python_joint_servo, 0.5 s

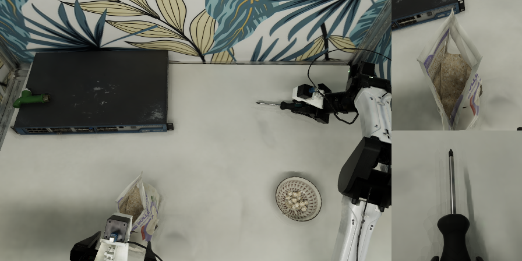R joints -18 154 139 -65 -50 -100, 553 -346 40, 33 69 -64, 94 -19 28, 28. L joints -88 73 67 -78 -50 -72, 139 95 220, 76 -5 -65, -18 -97 -14, 92. Camera 54 -41 818, 47 0 -88, -1 -100 0
right.servo_j([-0.316, 2.683, 2.418, -1.130, -0.864, -1.737])
right.gripper.move(0.028)
left.servo_j([-1.537, 1.273, 1.170, -1.361, -0.873, -1.254])
left.gripper.move(0.092)

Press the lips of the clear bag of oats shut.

right.servo_j([-0.317, 2.648, 2.376, -1.096, -0.863, -1.730])
right.gripper.move(0.000)
